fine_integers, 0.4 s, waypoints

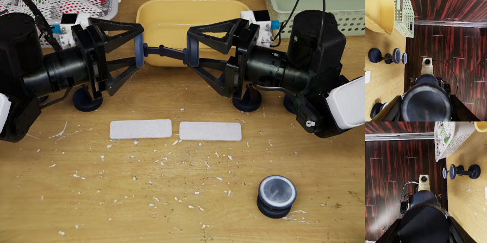R 303 -29 210, 40 92 -3, -3 -2 -100, 58. L 308 64 209, 44 -90 -3, 5 -1 100, 61. Camera -258 -1 726, 63 -1 -78, -1 -100 0
30330,-2944,21017,-15723,3484,-3018,5758,30848,6387,20943,15631,3993,3272,6103

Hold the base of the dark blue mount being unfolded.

31326,-3355,21417,-15624,3266,-3072,8846,31046,6185,21343,15653,3473,3042,2060
